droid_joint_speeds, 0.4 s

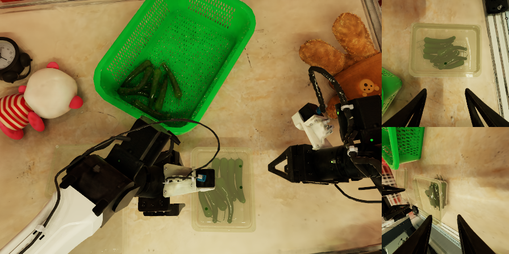R joints 5 74 48 -54 -34 14, 226 -190 107, 10 57 -81, -8 -81 -58, 49. L joints -42 93 65 -44 22 50, 216 23 101, -6 -48 -87, -99 11 1, 72. Camera 152 4 749, 27 -3 -96, -12 -99 0

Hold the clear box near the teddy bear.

[-0.37, 0.07, -0.21, -0.13, -0.43, -0.49, 0.61, 0.00, 0.00, 0.00, 0.00, 0.00, 0.00, 0.24]
